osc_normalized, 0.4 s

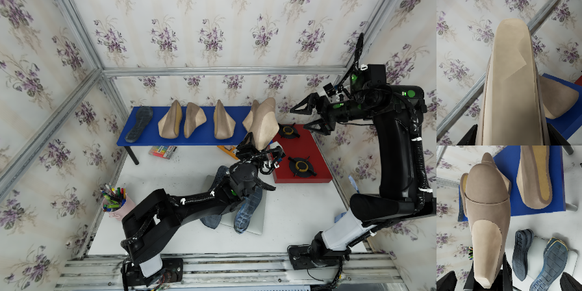R 348 -232 402, 52 58 -63, -9 -70 -71, 94. L 333 -87 322, 93 -34 16, -12 -68 -73, 60. Camera -74 83 789, 64 -6 -76, -8 -100 1

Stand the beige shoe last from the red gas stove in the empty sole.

[0.005, 0.000, -0.003, 0.001, 0.006, -0.004, -1.00, 0.316, 0.610, 0.136, -0.225, 0.222, 0.074, 0.59]
